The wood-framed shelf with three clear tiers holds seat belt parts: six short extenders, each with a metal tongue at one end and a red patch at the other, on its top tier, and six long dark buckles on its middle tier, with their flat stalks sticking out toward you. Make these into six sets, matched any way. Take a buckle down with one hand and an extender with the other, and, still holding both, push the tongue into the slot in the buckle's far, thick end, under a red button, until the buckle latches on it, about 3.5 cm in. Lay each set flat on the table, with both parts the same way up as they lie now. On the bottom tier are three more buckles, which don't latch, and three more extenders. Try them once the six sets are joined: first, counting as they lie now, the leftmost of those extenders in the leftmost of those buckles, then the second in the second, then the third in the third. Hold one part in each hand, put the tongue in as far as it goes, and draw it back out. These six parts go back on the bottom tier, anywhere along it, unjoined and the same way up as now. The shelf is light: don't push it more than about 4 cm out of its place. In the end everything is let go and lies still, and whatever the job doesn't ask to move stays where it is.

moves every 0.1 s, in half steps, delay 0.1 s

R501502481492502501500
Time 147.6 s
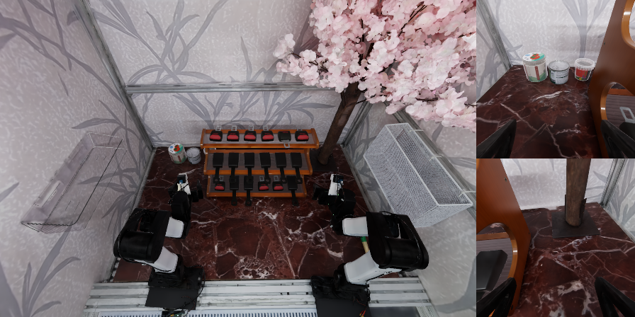C551 R600707376502541591600507495093 L439698378488524596599504511094

R503504462482506502500
R481472452480510498460
R461444447479514495460
R433416459485512494473
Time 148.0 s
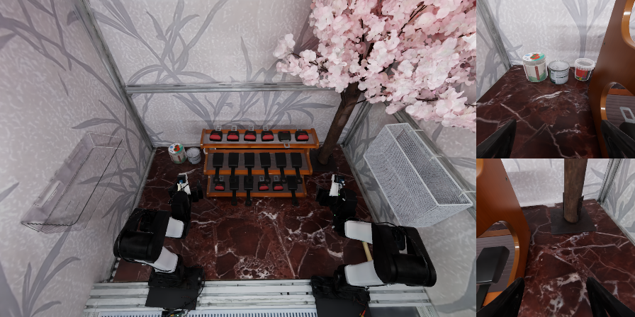C551 R598703372503545589600506493064 L439698378488524596599504511094

R426400473487512493492
R421396490489512492500
R418398497489510492500
R419400510489508492500
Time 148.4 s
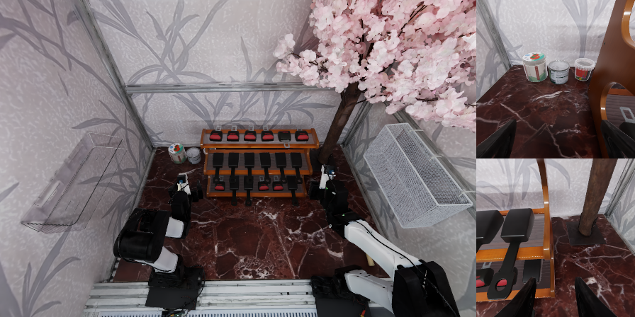C551 R581682370502544590600503496047 L439698378488524596599504511094

R418398522490508490500
R417404536490506490500
R415408542490502490500
R426416540491502491500
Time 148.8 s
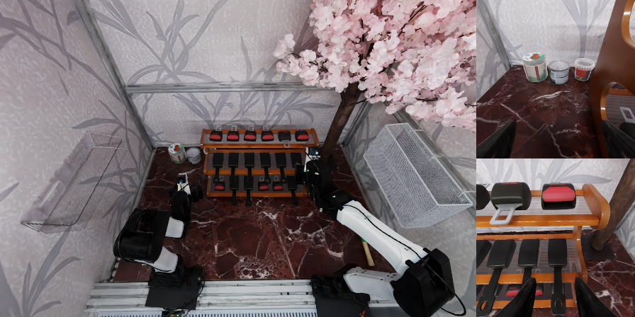C551 R562662377500544590600501499047 L439698378488524596599504511094

R433422538494500495500
R451442526498500499500
R466454520502500501500
R484478508
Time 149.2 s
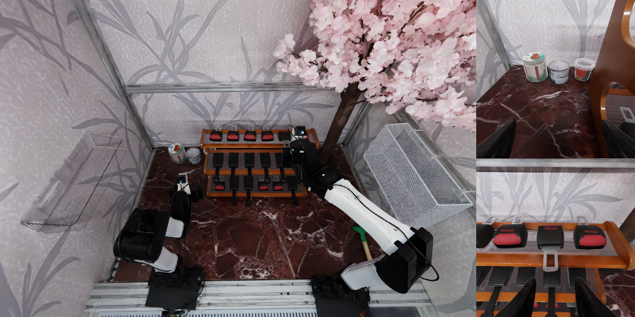C551 R550649384498544590600500502047 L439698378488524596599504511094

R494488505
R497494500
R499494502
R499494502
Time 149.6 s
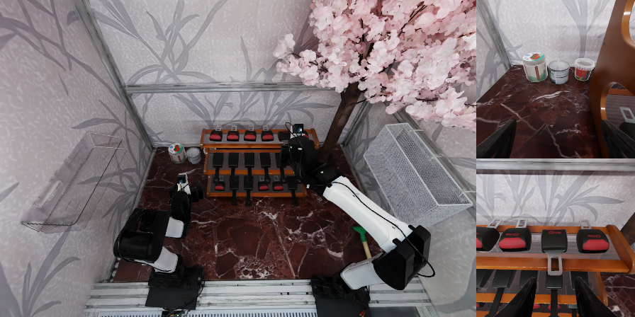C551 R549647384498545589600500503047 L439698378488524596599504511094

R496492502
R498492503
R499494502
hold
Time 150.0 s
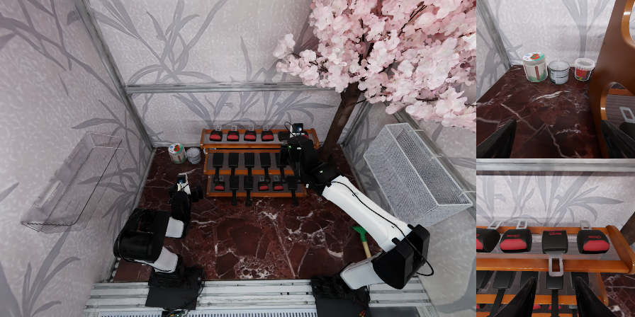C551 R549647385499544590600500502047 L439698378488524596599504511094

hold
hold
hold
R492506514505492504500
R486512527509482504500
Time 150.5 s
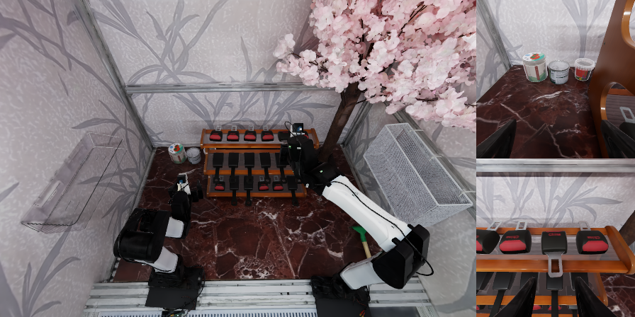C551 R549646385499544590600500501047 L439698378488524596599504511094

R490526545508484503500
R496540554503488500500
R500538547500494497500
R501536533497496498500
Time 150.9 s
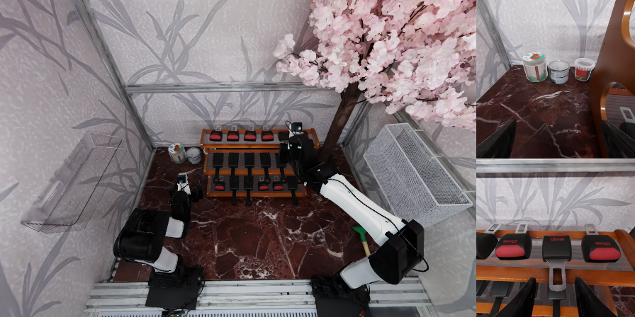C551 R549650390495543590600501505047 L439698378488524596599504511094

R500518517
R500504510
R499502509
R497502508
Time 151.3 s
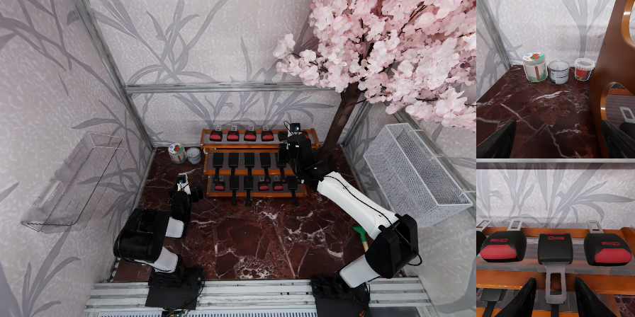C551 R549653393496544590600501504047 L439698378488524596599504511094

R497502508
R498502506
R498502506
R498502503
R497506500
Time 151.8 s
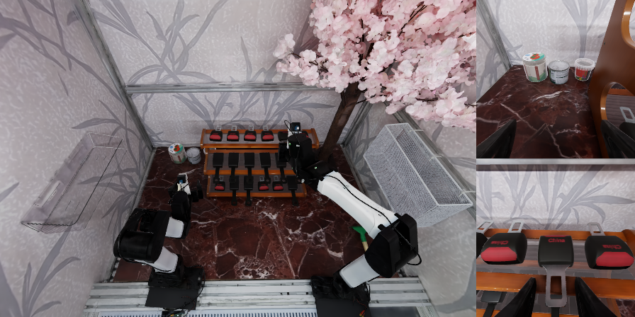C551 R549653394494543590600501506047 L439698378488524596599504511094

R500506500
R501506498
R501508498
R501506498
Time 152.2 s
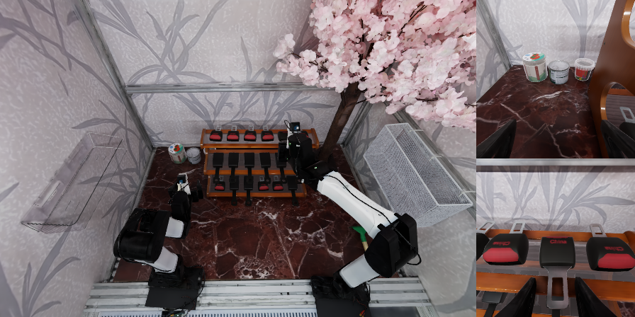C551 R548653394493543590600501507047 L439698378488524596599504511094

R501504498
hold
hold
R501502498500502500460
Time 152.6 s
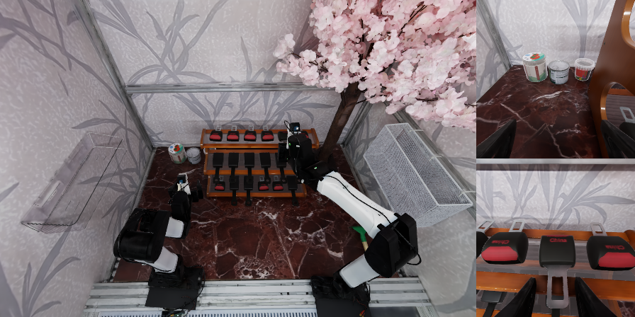C551 R548653394494543590600501507047 L439698378488524596599504511094

R501502498500502500460
R501502498498502499476
R503502500498502499479
R503502500498502499479
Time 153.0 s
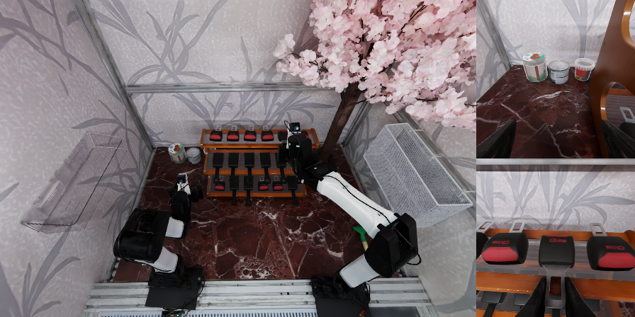C551 R548653394493543590600501507022 L439698378488524596599504511094

R503502500498502499479
R507492487495502496490 L507506483490506500500
R512480479492504494490 L516512467480512500500
R513466445492504494490 L552498449478540499471
R513454413494502495490 L585492438480564498471
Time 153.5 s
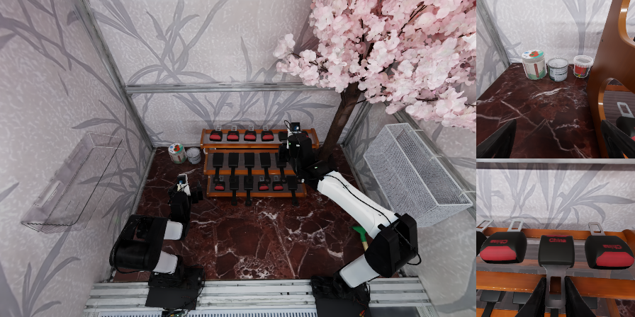C551 R549653393495545589600500506022 L440697376491527596600504508087

R476438384502476501490 L605492433481582496485
R442424369507452507490 L612494430481590499500
R421450377515426513490 L612496430481594499500
R412478387522406518490 L611484432486594499500
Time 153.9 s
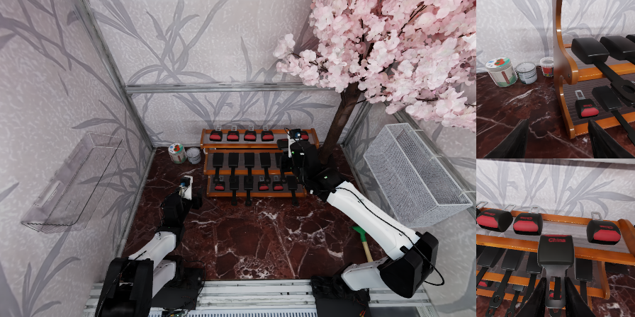C551 R545649377485548587598498518022 L453691367525530592596501473066

R421528391519398514490 L608470433491592499500
R421540394521394512490 L606464429497592498500
R429538397524396515490 L600472419498590499500
R431530394527396517490 L597478414500588500500
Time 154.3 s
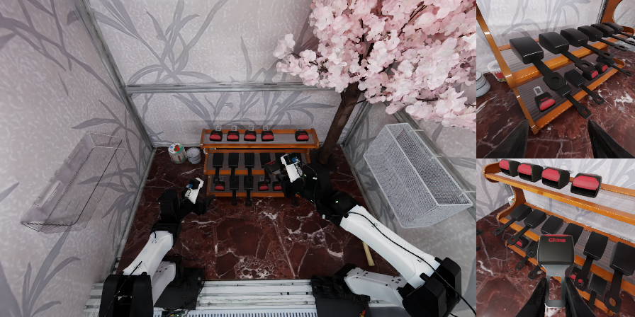C551 R538664360450551570582502558022 L468688358561534572577498436066

R434528390528396520490 L594486408502588501500
R435530389529394521490 L592492404502588501500
R439534389529396521490 L591496398502588501500
R443540392528398520490 L587498397502586501500
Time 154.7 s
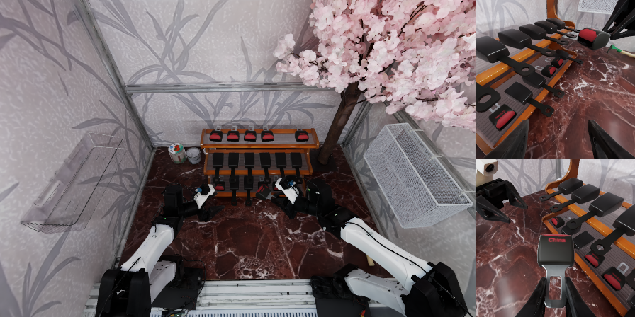C551 R531681345423550541549505587022 L481687346584536541545498411066

R442544409524410518490 L581498405502580501500
R442544423520422517490 L573498412503574502500
R446518451515448513490 L556494439504554501500
R450496474509470511490 L540488462506536499500
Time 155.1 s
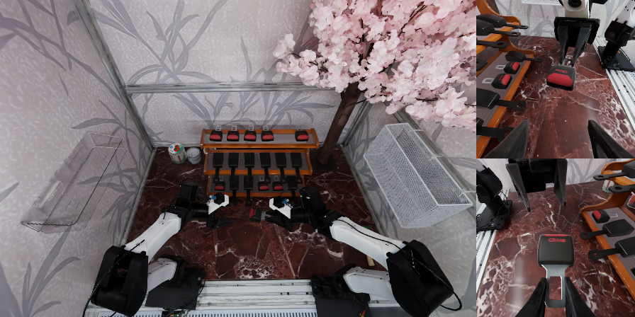C551 R525696334413549510515506599022 L494689333592539506507498400066

R463472486511484513490 L521486481505520496500
R474464496509490514490 L510484490504512495500
R482464502509492514490 L506484492501508496500
R484466501508494513490 L505484494499506494500
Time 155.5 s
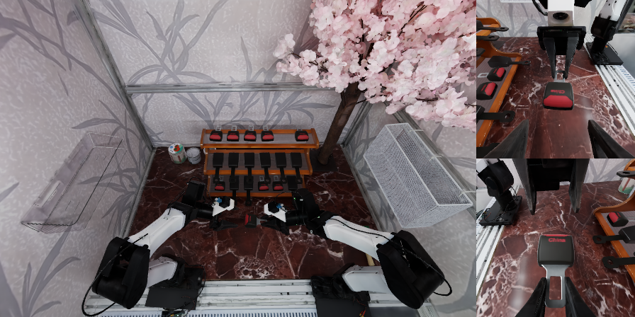C551 R521698331413548504507504600022 L497689331592540498498501400066

R486468499506494512490 L506484495499506494500
R487470498505494511490 L506484495499506494500
R488474496504494508490 L506486495498506496500
R491476496504494508490 L504490495
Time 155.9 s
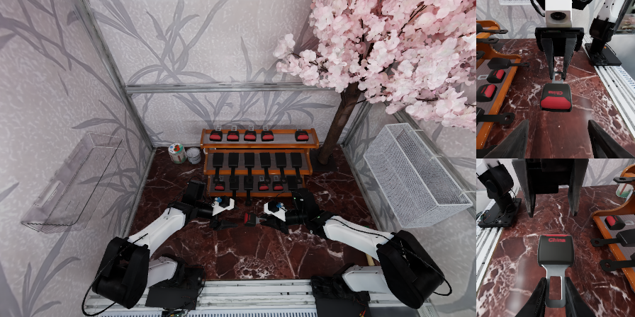C551 R520697331412547505507503600022 L497688330592539497496501400066

R492478497503494507490 L501496496
R496482499504496505490
R497486500
R500494500
